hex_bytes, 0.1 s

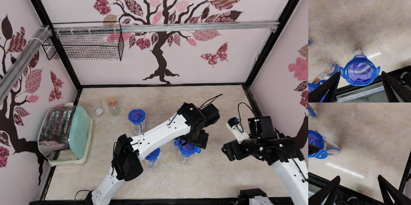R 310 694 331, -19 87 45, 93 0 37, 84. L 138 709 369, 8 98 19, 93 -1 -36, 91. Camera 882, -2 77 64, 100 2 0

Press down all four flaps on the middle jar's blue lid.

8008008008008008001AD7FD8047FF800800800000
